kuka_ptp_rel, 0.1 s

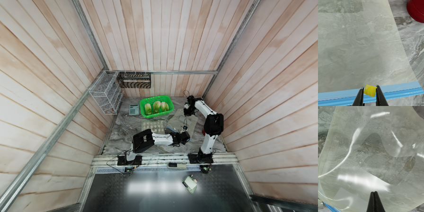R joints 7 111 94 -69 -9 7, 378 -231 100, 4 17 -99, 1 -99 -17, 0. L joints -75 116 75 -9 -15 -35, 174 -178 50, 41 -53 -74, -62 -76 20, 15. Camera -128 64 886, 63 -2 -77, -2 -100 0

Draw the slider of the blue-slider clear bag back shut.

L: PTP_REL {A1 0.05, A2 -0.03, A3 -0.16, A4 0.27, A5 0.10, A6 0.01}
L: GRIP(12.0)
